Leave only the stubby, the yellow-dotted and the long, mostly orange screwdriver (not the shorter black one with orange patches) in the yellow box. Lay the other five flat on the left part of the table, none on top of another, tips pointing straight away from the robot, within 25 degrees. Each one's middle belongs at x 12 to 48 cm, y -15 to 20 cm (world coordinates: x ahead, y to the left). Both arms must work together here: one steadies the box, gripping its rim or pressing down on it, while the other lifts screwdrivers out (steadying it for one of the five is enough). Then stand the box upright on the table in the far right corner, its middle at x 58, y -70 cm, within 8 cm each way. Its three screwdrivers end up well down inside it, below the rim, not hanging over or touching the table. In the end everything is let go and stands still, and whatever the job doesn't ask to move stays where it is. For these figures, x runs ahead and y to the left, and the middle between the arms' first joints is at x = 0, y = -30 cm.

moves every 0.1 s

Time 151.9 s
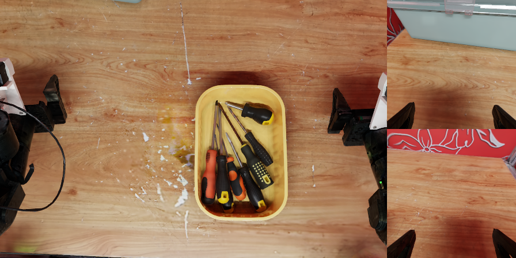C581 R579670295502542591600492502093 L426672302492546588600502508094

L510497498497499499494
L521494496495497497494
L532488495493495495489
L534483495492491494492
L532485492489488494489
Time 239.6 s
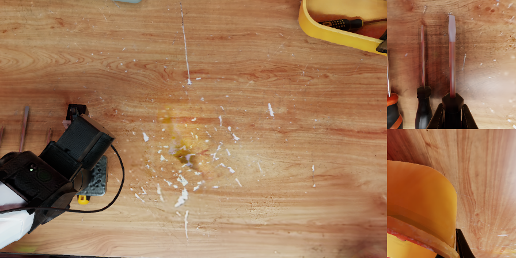C581 R590671317477596516475510404004 L452687263497598517600504497020

R528501538506528496497 L505512501499501497490
R528507536506526496497 L503512499497501498490
R522513530506519496497 L503503498497501498514
R518516525507513496497 L503494497497501498514
R514514522507508496497 L502482497497501498512
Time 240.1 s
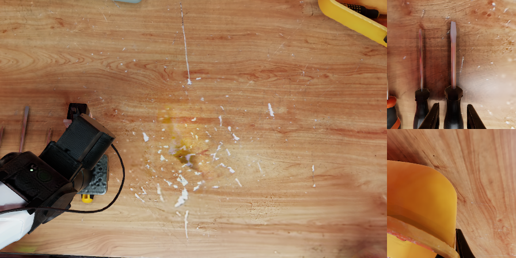C581 R595674322482596519453509412004 L453687263498598518600503496033

R512514520507505496497 L502470499
R511515517507503496497 L499465498500501498500
R510516516506502496497 L494466494499501499500
R510514514506502496497 L488470490500501500500
R510510516506501496497 L484471490501501501500
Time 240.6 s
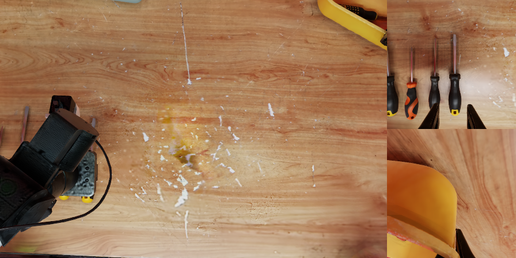C581 R595678322482596521451509413004 L452672264501597523600500496033

R510508516506501496497 L483471491502501501500
R510506515506501496497 L482470494503501502500
R510506515506501496525 L485475496503501502500
R510505514506501496525 L487480497502501502500
R510499511505501496518 L492491498
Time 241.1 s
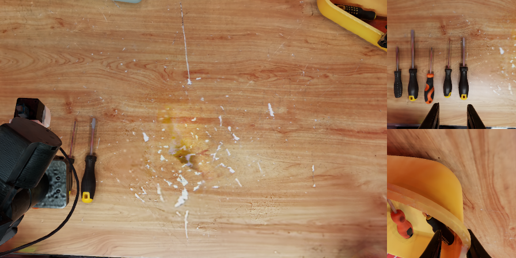C581 R596678325483596524451513414027 L445659261501595530600500496033

R510493504503502497500 L496497500
R510483496501501497500 L500502502
R511471492501501497500 L501502503
R510460489502501497500 L502501505
R508451488503500497500 L502501505
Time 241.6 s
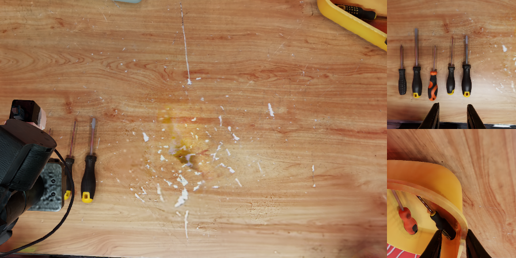C581 R598675323483596525449513415027 L444658260500596529600501496033

R506461492503500497500 L503501505
R503467491501499497500 L503501504
R502475489499499497500 L503500503
R502477488499499497500 L503500503
R502478490500499497500 L502500502
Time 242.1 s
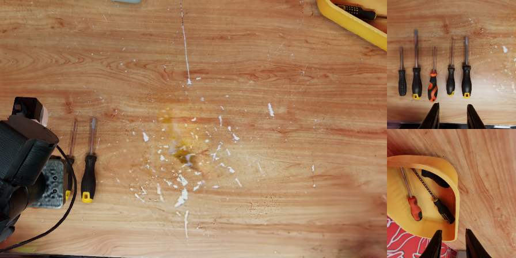C581 R598663320484595525449514415027 L444659261500596529600502496033

R503477492502499497500
R503479494502499497500
R503481495502499497500
R503482495501499497500
R504482496502499497500
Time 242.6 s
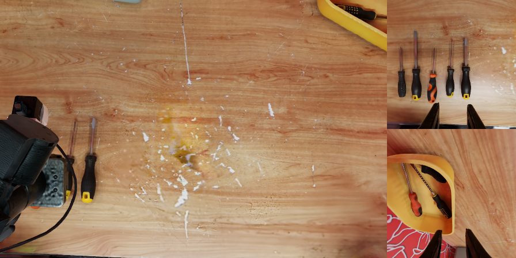C581 R597659318484595525449514415027 L445659261500596530600501496033

R504481496502499497500
R503481495502499497500
R504483497502499497500
R504486498502499497500
R504489499502499497500
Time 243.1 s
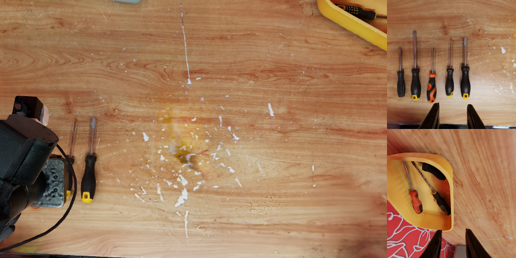C581 R597656317484595525449514415027 L445659261500596529600501496033

R504491499502499497500
R504491500502499497500
R505490500502499497500
R504491500502499497500
R503493500502499497500
R503497500
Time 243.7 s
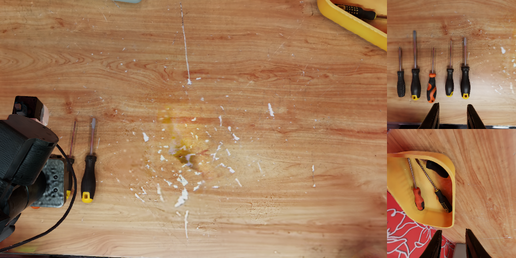C581 R597653317485595527450516415027 L445659261500596529600501496033

R502501500
R501504500
R501504500
R500504499
R500504499
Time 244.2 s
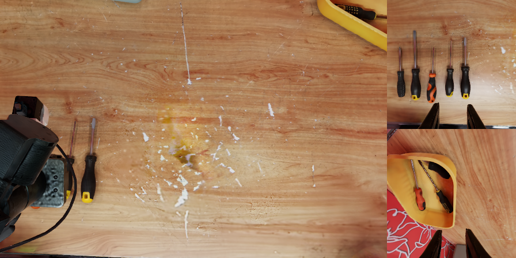C581 R598653316486595527451517415027 L445659261500596529600501496033

R499504499
R499504499
R499504499
R499503499
R499503499
R499503499
R500503499
R500502500
R500502500
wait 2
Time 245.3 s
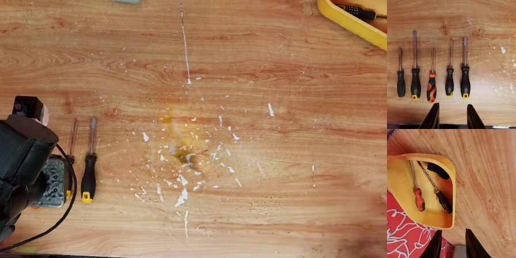C581 R598654316486595527450517415027 L445659261500596529600501496033

hold
hold
hold
hold
hold
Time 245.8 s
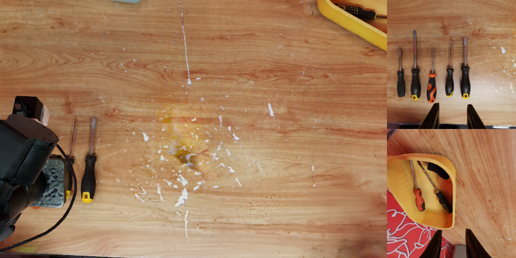C581 R598654316486595527450517415027 L445659261500596529600501496033

done
